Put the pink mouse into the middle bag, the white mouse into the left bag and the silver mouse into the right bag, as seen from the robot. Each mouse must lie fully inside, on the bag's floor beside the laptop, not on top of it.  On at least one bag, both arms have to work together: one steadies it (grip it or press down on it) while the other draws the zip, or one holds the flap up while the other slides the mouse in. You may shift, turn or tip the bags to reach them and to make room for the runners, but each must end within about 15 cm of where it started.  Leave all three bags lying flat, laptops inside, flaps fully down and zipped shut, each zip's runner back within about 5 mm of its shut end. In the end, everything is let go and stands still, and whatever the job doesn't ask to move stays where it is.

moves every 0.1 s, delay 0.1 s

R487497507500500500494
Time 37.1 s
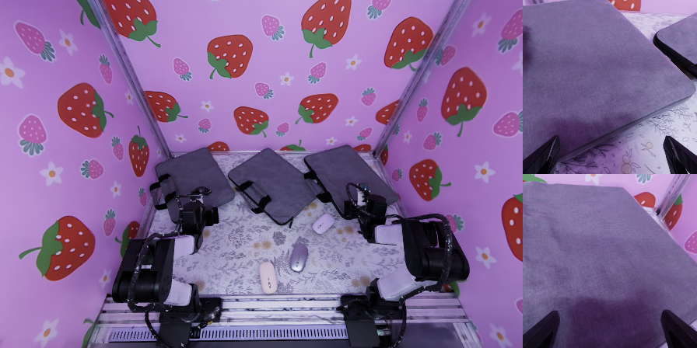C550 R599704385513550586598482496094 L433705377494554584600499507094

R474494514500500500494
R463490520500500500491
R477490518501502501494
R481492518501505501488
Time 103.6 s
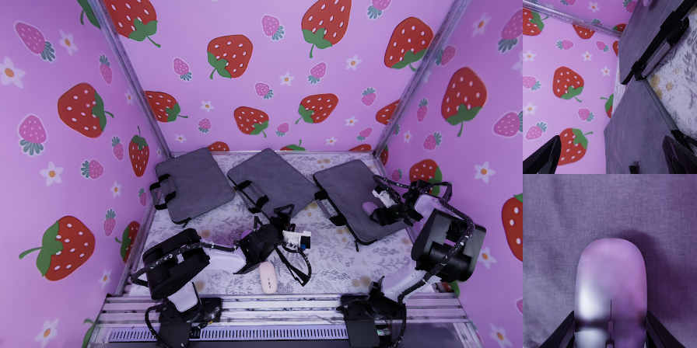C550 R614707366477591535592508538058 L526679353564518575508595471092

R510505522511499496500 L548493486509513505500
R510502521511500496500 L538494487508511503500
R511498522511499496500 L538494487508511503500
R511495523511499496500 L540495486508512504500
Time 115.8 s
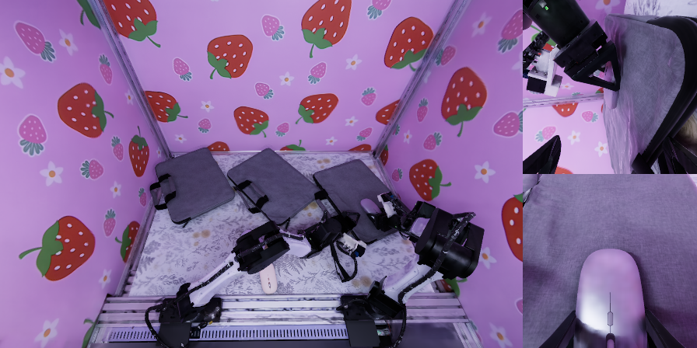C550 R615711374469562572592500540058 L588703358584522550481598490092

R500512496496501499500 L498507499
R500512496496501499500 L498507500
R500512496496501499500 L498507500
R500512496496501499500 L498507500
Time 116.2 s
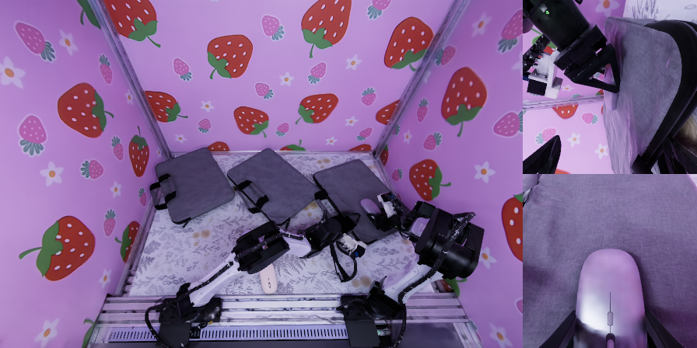C550 R615711374469562572592500540058 L588703358584522549481598490092

R500512496496501499500 L498506499
R501512496496501499500 L498505499
R501512496496501499500 L499503500
R500512496496501499500
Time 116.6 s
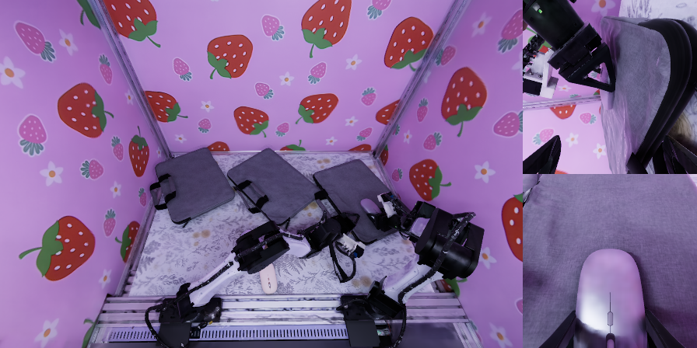C550 R615711374469562572592500540058 L587704358584523549479597489092

R500512496496501499500
R500512496496501499500
R500512496496501499500 L496499495
R500512496496501499500 L492498490
R501512496496501499500 L492496484
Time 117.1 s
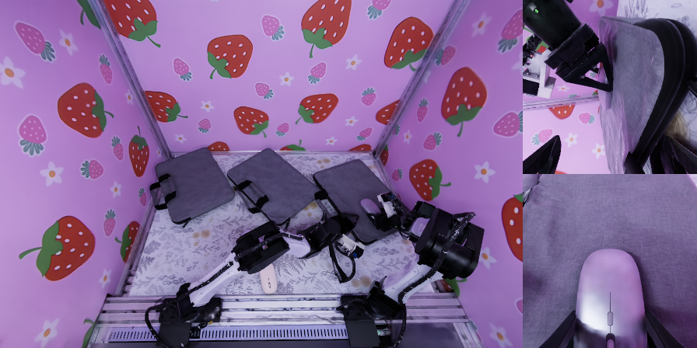C550 R615711374469562572592500540058 L586708357583526549477597488092

R500512496496501499500 L496485482502499497500
R500512496496501499500 L501486476
R500512496496501499500 L507486471
R500512496496501499500 L511487468
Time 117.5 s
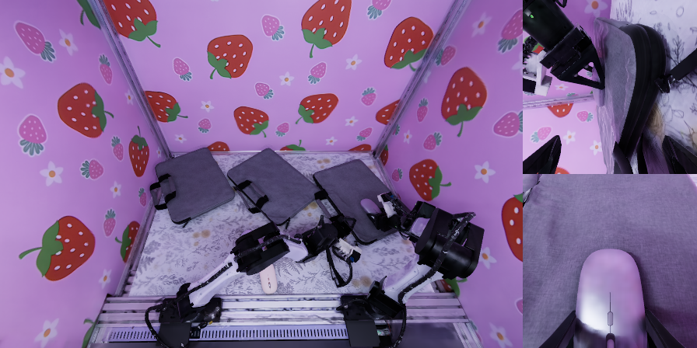C550 R615711374469562572592500540058 L585707353583524550478597489092

R501512496496501499500 L511487468
R500512496496501499500 L509487471
R500512496496501499500 L508487473499498498500
R500512496496501499500 L509487478499497498500
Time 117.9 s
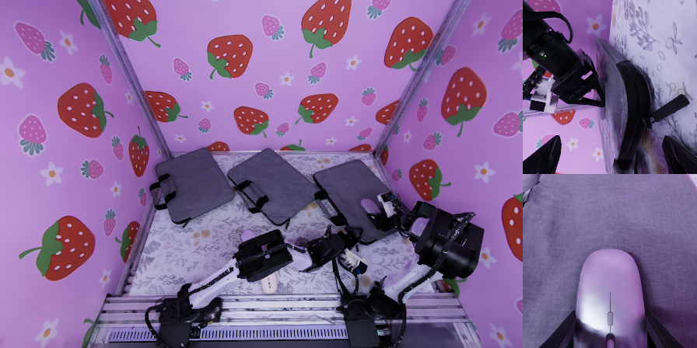C550 R615711374469562572592500540058 L588707343584524548478597491092

R500512496496501499500 L510488481499497498500
R501512496496501499500 L511488488499497498500
R500512496496501499500 L513488493499498498500
R500512496496501499500 L513488498499498497500
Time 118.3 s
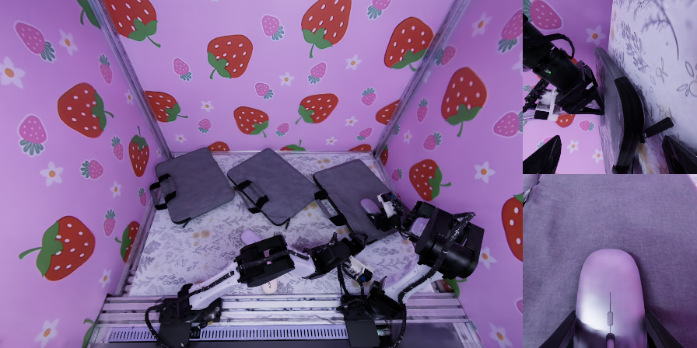C550 R615711374469562572592500540058 L591707338584525548477597490092

R500512496496501499500 L513491501500498497500
R501512496496501499500 L510495501499498498500
R500512496496501499500 L508496502
R500512496496501499500 L506494503
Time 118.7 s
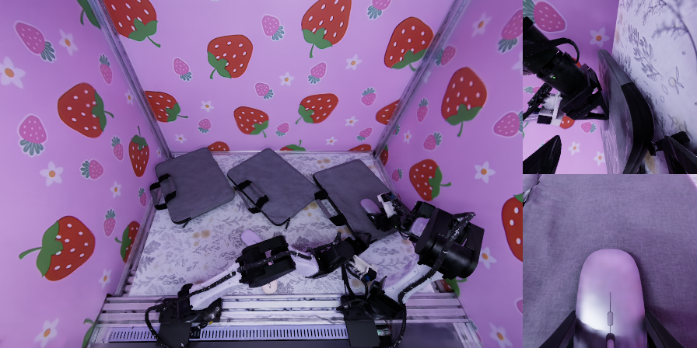C550 R615711374469562572592500540058 L593706339584525548477597490092

R500512496496501499500 L505492504500498497500
R501512496496501499500 L503492506500498497500
R500512496496501499500 L502492507500498497500
R500512496496501499500 L502491507500498497500
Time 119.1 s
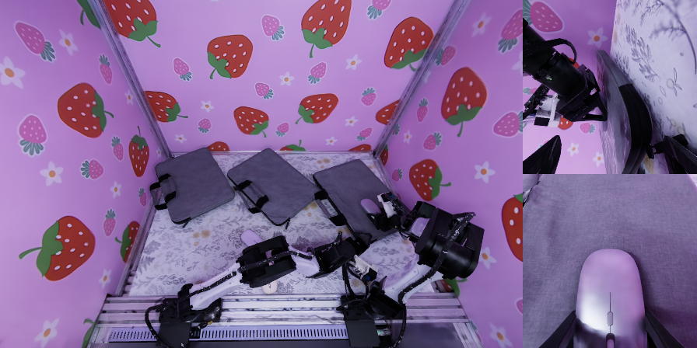C550 R615711374469562572592500540058 L594707339584525548477597490092

R500512496496501499500 L501491509500498497500
R500512496496501499500 L500491511500498497500
R501512496496501499500 L499491514500498497500
R501512496496501499500 L498491517500498497500
R500512496496501499500 L497491519500498497500
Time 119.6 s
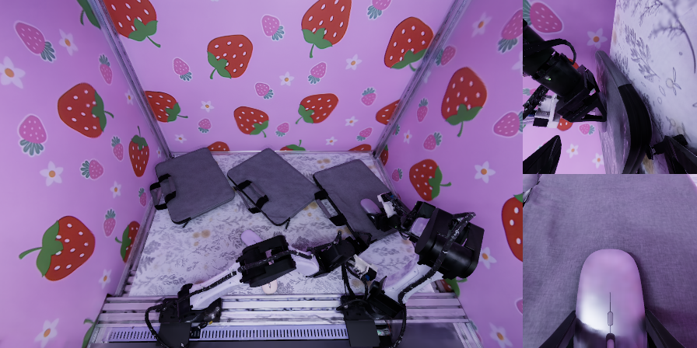C550 R615711374469562572592500540058 L594707339584525547477597490092

R500512496496501499500 L496491521500497497500
R500512496496501499500 L496490520501497497500
R501512496496501499500 L495490520501497497500
R500512496496501499500 L495490520501498497500
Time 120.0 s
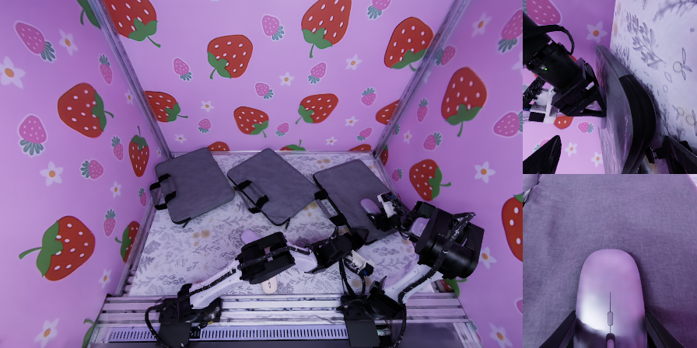C550 R615711374469562572592500540058 L592707344584525548477597489092

R500512496496501499500 L494490521501498497500
R501512496496501499500 L494490521501498497500
R501512496496501499500 L494490520501498497500
R500512496496501499500 L495490518502498497500
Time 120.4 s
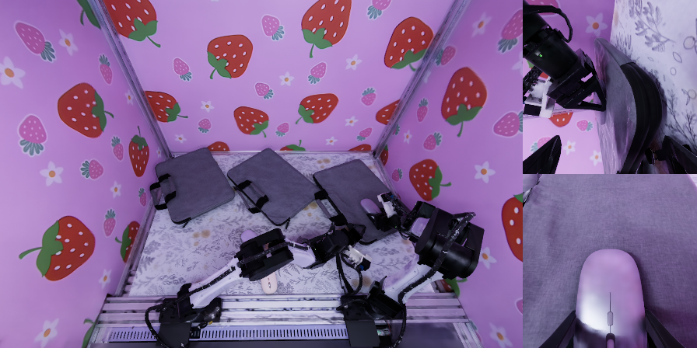C550 R615711374469562572592500540058 L591707348584526547477597488092

R500512496496501499500 L495490516502498497500
R500512496496501499500 L495490516502498497500
R501512496496501499500 L495490516502498497500
R500512496496501499500 L495489516502498497500
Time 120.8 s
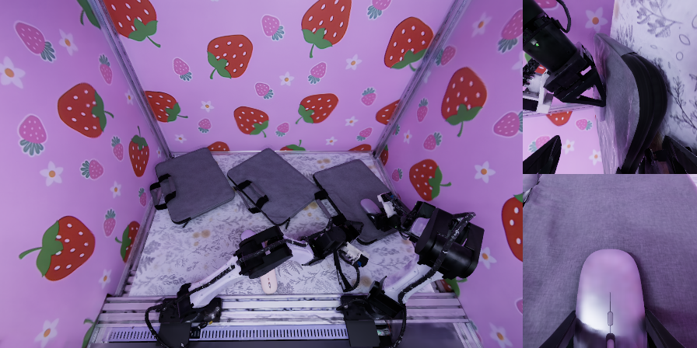C550 R615711374469562572592500540058 L590707351584526547477597488092

R501512496496501499500 L495490515502497498500
R500512496496501499500 L496489512502497498500
R500512496496501499500 L497490510502497498500
R500512496496501499500 L498489509502498498500
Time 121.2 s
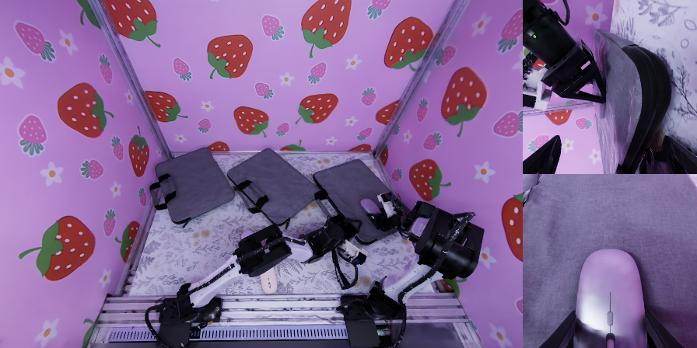C550 R615711374469562572592500540058 L589707352584526547477597488092

R500512496496501499500 L498489509502498497500
R501512496496501499500 L498489509502497497500
R500512496496501499500 L498489509502497497500
R500512496496501499500 L498490508502497498500
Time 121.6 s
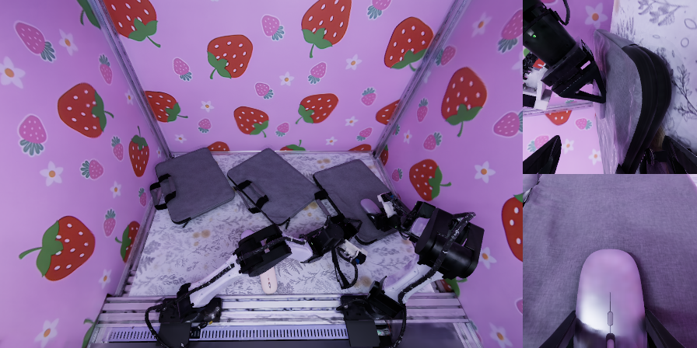C550 R615711374469562572592500540058 L589707353584526547477597488092

R500512496496501499500 L498490507502497498500
R500512496496501499500 L499490506502498498500
R500512496496501499500 L500490504502498498500
R501512496496501499500 L500491503502498498500
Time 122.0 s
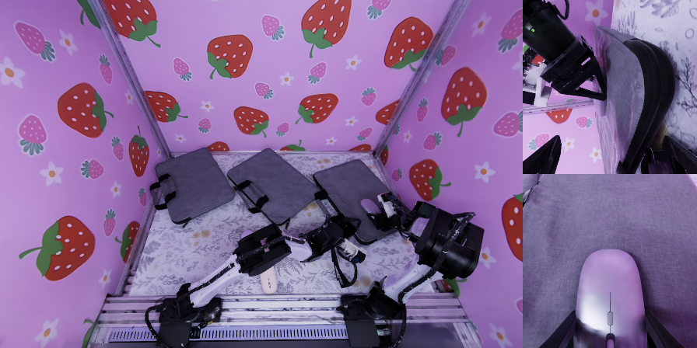C550 R615711374469562572592500540058 L588707354584525548478597488092

R501512496496501499500 L501492502
R500512496496501499500 L501493501
R500512496496501499500 L501494500
R500512496496501499500 L502495499
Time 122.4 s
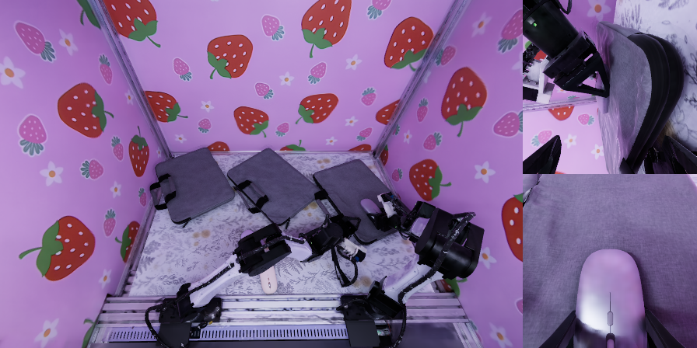C550 R615711374469562572592500540058 L588706355583524550479597489092

R500512496496501499500 L502495499
R501512496496501499500 L502495499
R500512496496501499500 L501495499
R500512496496501499500 L501496499
R500512496496501499500 L501496499
R501512496496501499500 L501496499
R500512496496501499500 L501496499
R500512496496501499500 L501496499
R500512496496501499500 L501496499
R500512496496501499500 L501496499
R500512496496501499500 L501496499
R500512496496501499500 L500496503
R500512496496501499500 L498496507
R500512496496501499500 L497498511
R500512496496501499500 L495499515
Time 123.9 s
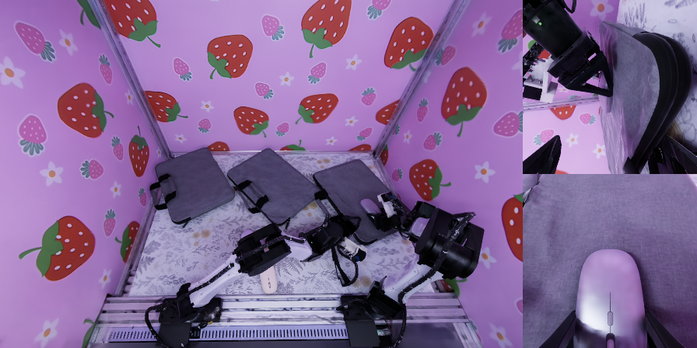C550 R615711374469562572592500539058 L588705355583523550479597490092

R500512496496501499500 L494500517
R500512496496501499500 L493500518
R500512496496501499500 L493501518
R500512496496501499500 L493501519
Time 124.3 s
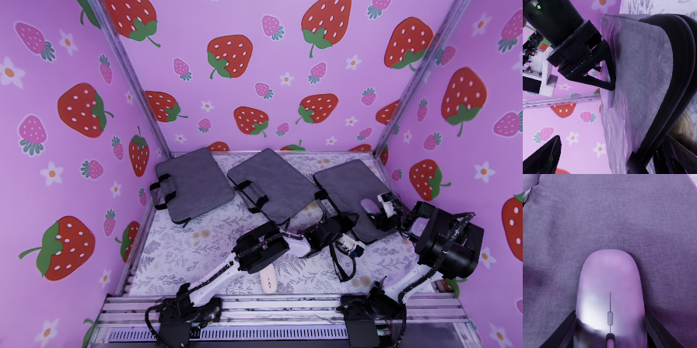C550 R615711374469562572592500539058 L587704359584523550480597489092

R500512496496501499500 L493501520
R500512496496501499500 L492502520499499501500
R500512496496501499500 L492505520
R500512496496501499500 L492507517
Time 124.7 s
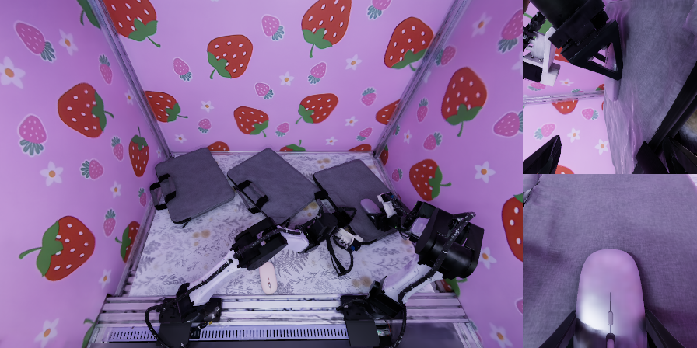C550 R615711374469562572592500539058 L584702366583521552482598490092

R500512496496501499500 L495510511498501502500
R500512496496501499500 L497512506498501502500
R501512496496501499500 L498511507498501502500
R501512496496501499500 L497512509498500502500
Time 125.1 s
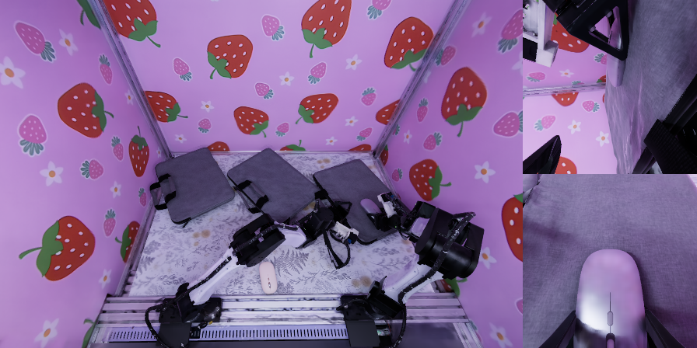C550 R615711374469562572592500539058 L583702370581521554482598490092

R500512496496501499500 L496512512498500502500
R501512496496501499500 L495512514
R501512495496501499500 L495511515498499501500
R501512495496501499500 L494511517
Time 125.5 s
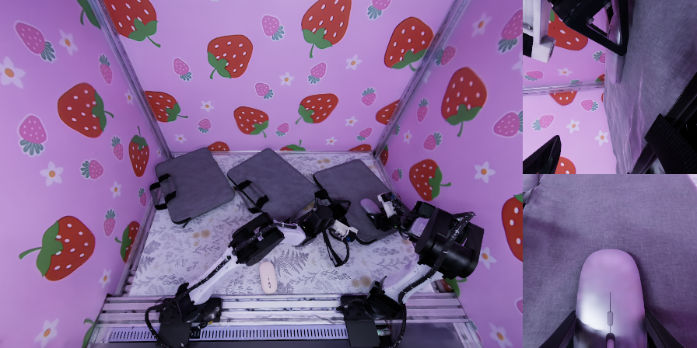C550 R615711374469562572592500539058 L582702372581522554481598489092

R501512495496501499500 L492511520499497501500
R501512495495501499500 L491511523499497500500
R501513495495501498500 L490511524499496500500
R501513495495501498500 L490511526500496500500
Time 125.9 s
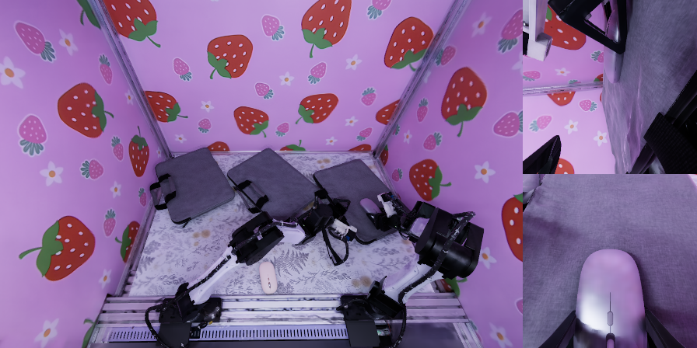C550 R615711374468561572592500540058 L582702373581524554480597488092

R502513495495501498500 L490511525500496499500
R503513494495502498500 L490511524500496499500
R503513494495502499500 L491510522500496499500
R503513494495502499500 L494510519500497499500
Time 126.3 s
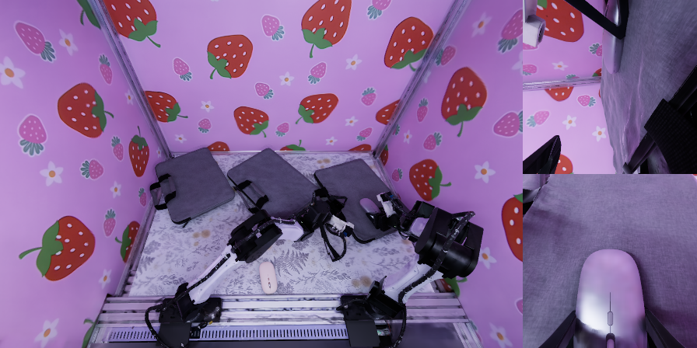C550 R615711374468561572592500540058 L579702379579524556479597487093

R502513494495502499500 L498510512
R502513493495501498500 L500510509
R502513493495501498500 L500510507
R502513493495501498500 L500510507
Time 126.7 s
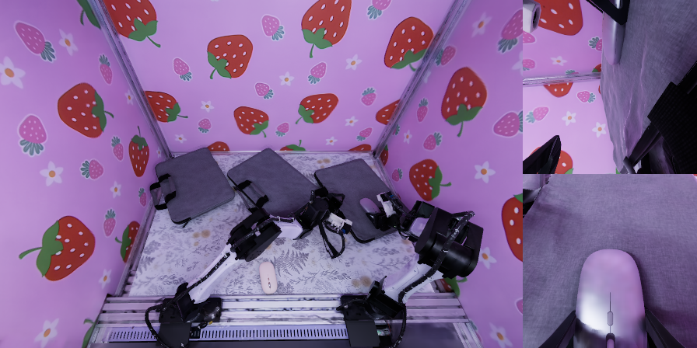C550 R615711374468561572592500540058 L578702380578524557479597487093

R502513494495501498500 L501510506
R501513494495501498500 L501510506
R502513494495501498500 L501510504
R502513493495501498500 L502509499
R502512493495502498500 L503508494
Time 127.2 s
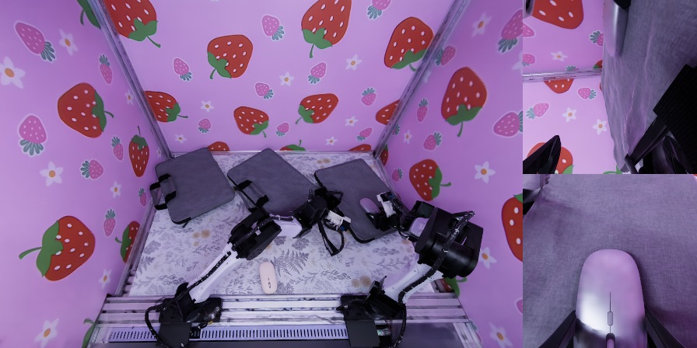C550 R615711374468561573592500540058 L577703384577522559481598488093

R502512493495501498500 L502508494
R502513493495501498500 L502508495
R502512493494502498500 L500508496
R502512493494501498500 L500508496
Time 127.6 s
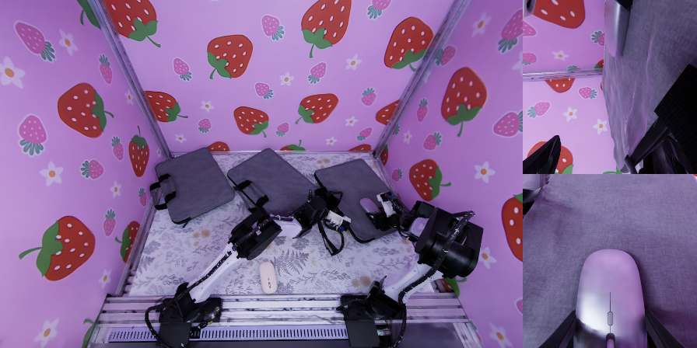C550 R615711374468561573592500540058 L578703384578521559482598488093

R502513493494501498500 L500508497
R503512493494502498500 L500508497
R502512493495501498500 L500507497
R503513493494502498500 L500507497
R503512493495502498500 L500507497
R502512493495501498500 L500507497
R502513493494502498500 L500507497
R502512493494501498500 L500506497
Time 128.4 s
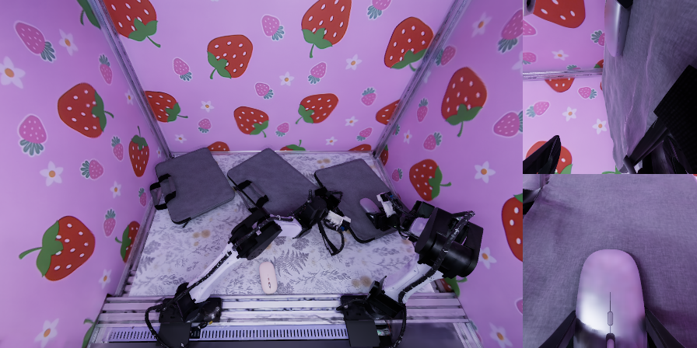C550 R615711374468561573592500540058 L578703384578521559483598488093

R502512493494501498500 L500505498
R503512493495502498500 L499505498
R503512493495502498500 L499505499
R502513493494502498500 L499504499
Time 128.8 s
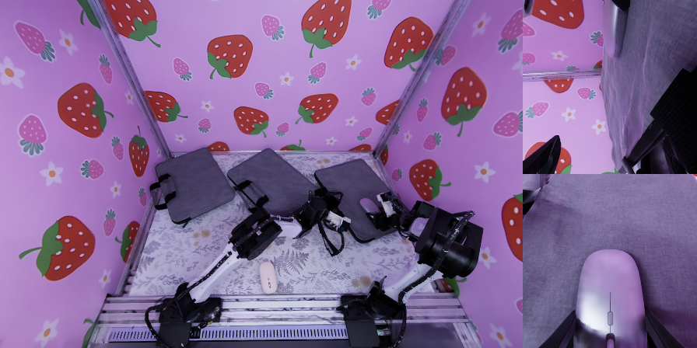C550 R615711374468561573592500540058 L578704383578522559482598487093

R502513493494501498500 L499504499
R502512493494502499500 L499503499
R503512493495502498500 L499502500
R503512493495502498500
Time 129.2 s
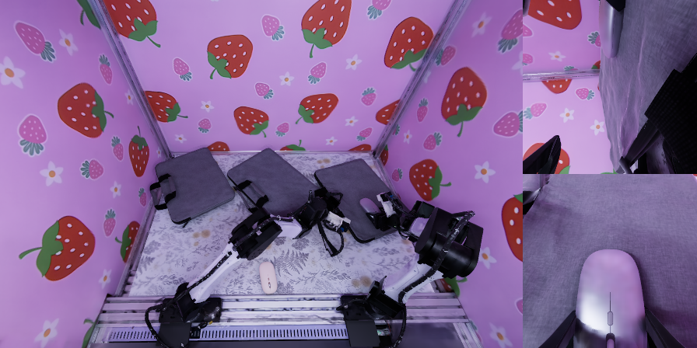C550 R615711374468561573592500540058 L578705383578523559481597487093

R503513493494502498500
R502513493494502498500
R502512493494501498500 L497498494500503500500
R503512493495502498500 L494497488500505500500
R503512493495502498500 L493493482501507499500
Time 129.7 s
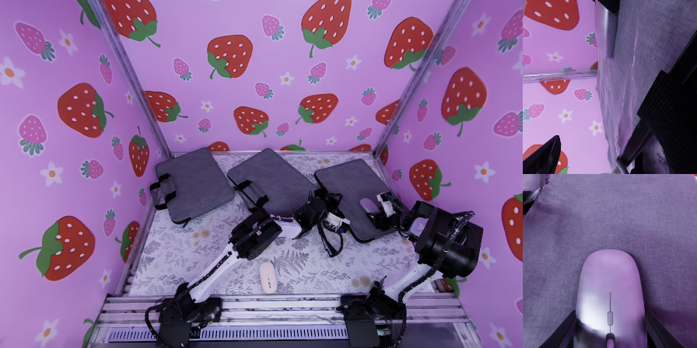C550 R615711374468561573592500540058 L577707381578525557480597486092

R503512493494502498500 L494485480501508498500
R502512493494501498500 L500485477501507499500
R502513493494502498500 L505485474501506499500
R503512493495502498500 L510484471501505499500
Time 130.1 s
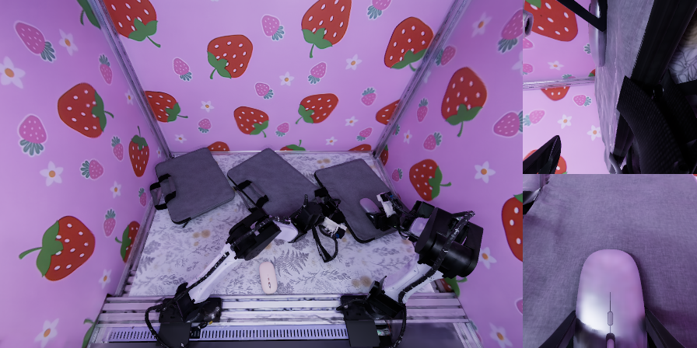C550 R615711374468561573592500540058 L575707376582524552479597488092

R503512493495502498500 L511484469501504499500
R503513493494502498500 L511484470501504499500
R502512493494501498500 L509484473501502498500
R502512493495502498500 L508483476501501498500
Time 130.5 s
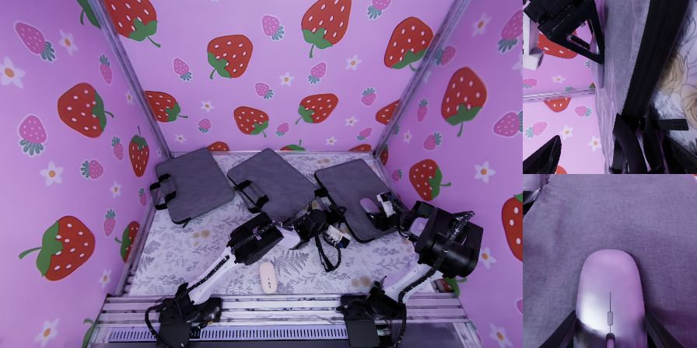C550 R615711374468561573592500540058 L579707365585525547478597489092

R503513493494502498500 L508483478501501498500
R503513493494502498500 L509483484
R503512493494502498500 L509483491
R503512493494502498500 L509483498500497498500
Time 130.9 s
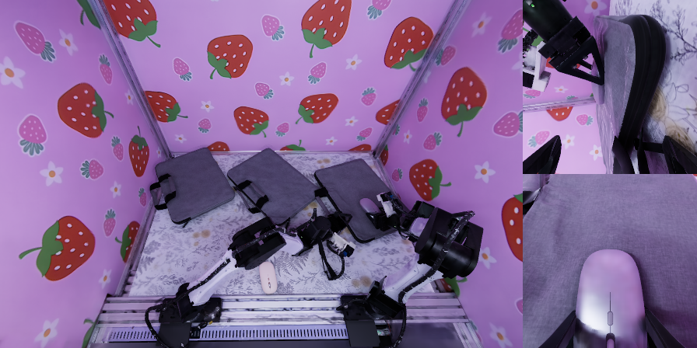C550 R615711374468561573592500540058 L582707358586525544478597490092

R503512493494502499500 L510483501500497498500
R503512493494502498500 L510483504500497498500
R503512493494502498500 L510483507501497497500
R502512493494502499500 L507485510501497497500
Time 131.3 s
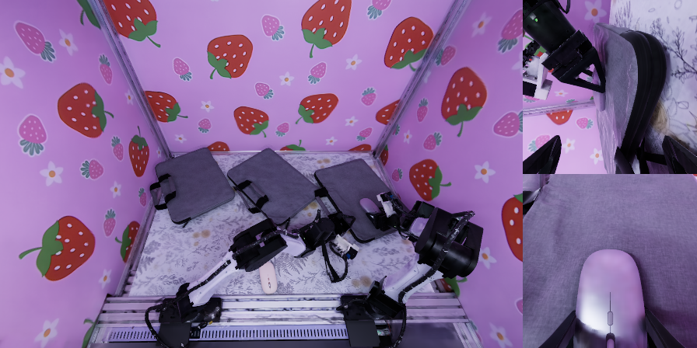C550 R615711374468561573592500540058 L584706357586525543477597490092

R503512493494502498500 L505488511501496497500
R503512493494502498500 L502492512500497498500
R503512493494502498500 L501493513500497498500
R503513493494502499500 L500492515500497498500
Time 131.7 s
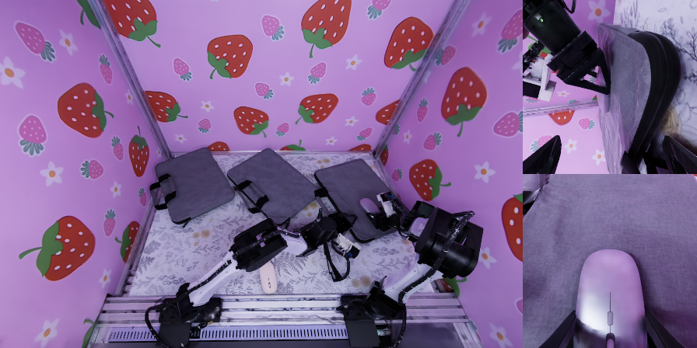C550 R615711374468561573592500540058 L585706357586525544477597490092

R503512493494502499500 L500490515501497497500
R503512493494502498500 L499489517501497497500
R502512493494501498500 L498489519501497497500
R502512493494501498500 L499489517501497497500
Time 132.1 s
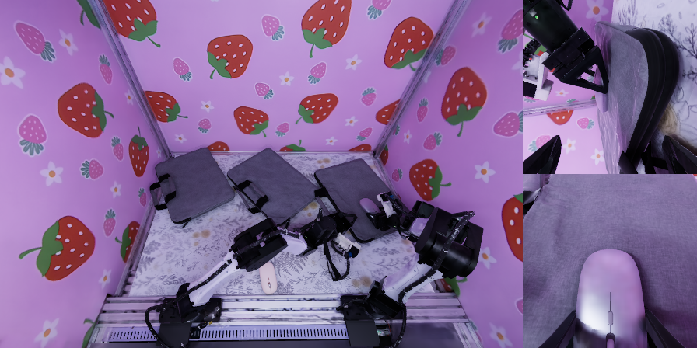C550 R615711374468561573592500540058 L585706359586525544477597490092

R502512493494502499500 L500488513501498497500
R502512493494502498500 L501489510501498497500
R503512493494502498500 L502489509501498497500
R503512493494502498500 L502489509
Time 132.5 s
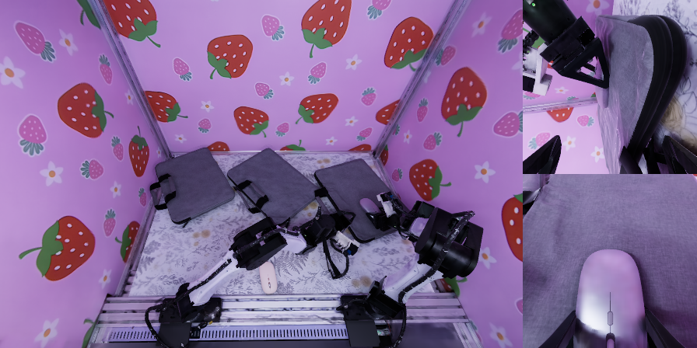C550 R615711374468561573592500540058 L584706360586525545477597490092

R503512493494502498500 L502489509
R503512493494502498500 L501490508
R503512493494502498500 L499494506
R503513493494502498500 L499497504
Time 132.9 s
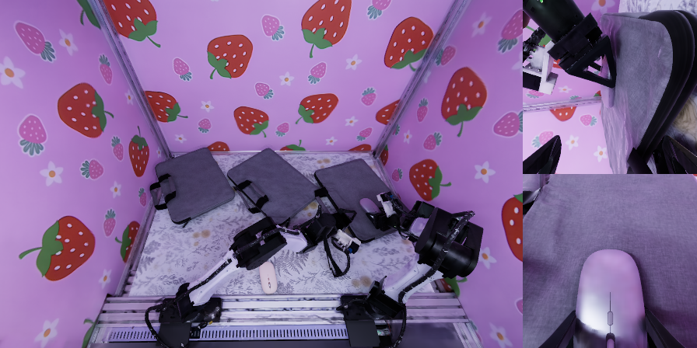C550 R615711374468561573592500540058 L585704362586523546479597491092

R503512493494502498500 L499498502
R503512493494502498500
R503512493494502498500
R503512493494502499500
R503513493494502499500 L499499503
R503512493494502498500 L498499507
R502513493494501498500 L497498510
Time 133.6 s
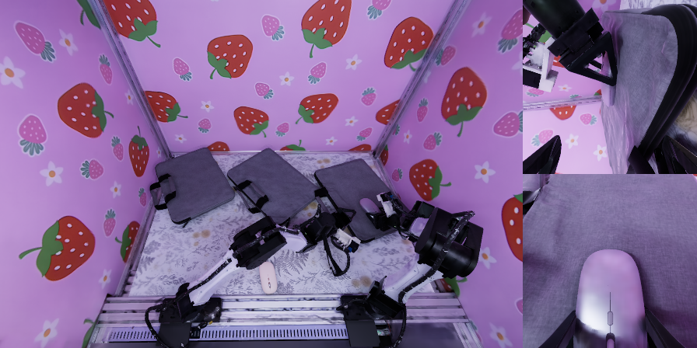C550 R615711374468561573592500540058 L585704362586523546480597490092

R502513493494502499500 L496499511500499500500
R503512493494502498500 L497500511
R503512493494502498500 L498502509
R503513493494502498500 L498503508
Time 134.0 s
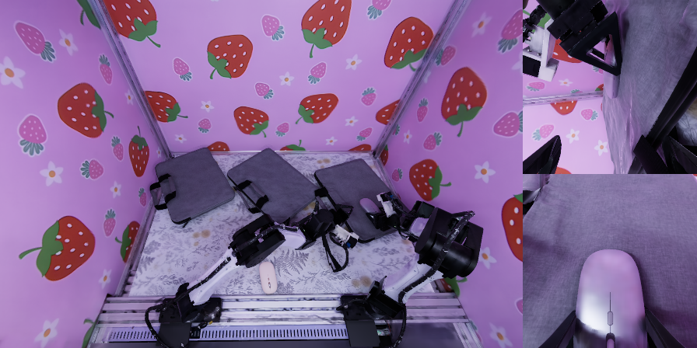C550 R615711374468561573592500540058 L583702367585522549481598490092

R503512493494502499500 L497504508499500501500
R503512493494502498500 L497505507
R503512493494502498500 L498505507
R502513493494501498500 L498505508
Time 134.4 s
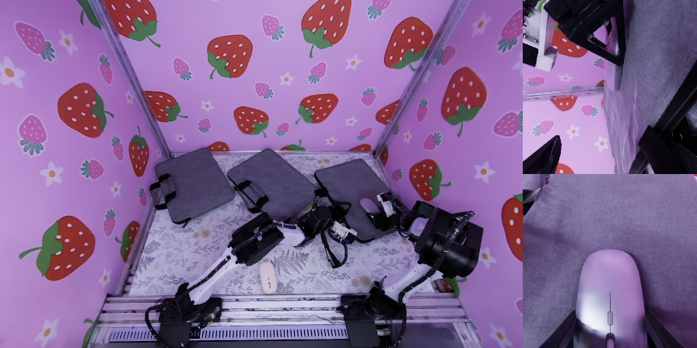C550 R615711374468561573592500540058 L582702370584522550481598489092

R503512493494502498500 L498505508499501501500
R503512493494502498500 L497506509
R503512493494502498500 L497506508500501502500
R503513493494502499500 L498506508
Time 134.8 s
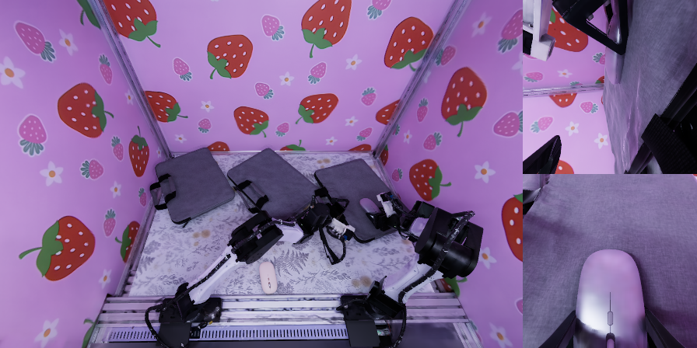C550 R615711374468561573592500540058 L581702374583522552482598489092

R503513493494502499500 L498506508500501502500
R503512493494502498500 L498505508
R502512493494501498500 L498505508500501502500
R502512493494501498500 L498505508
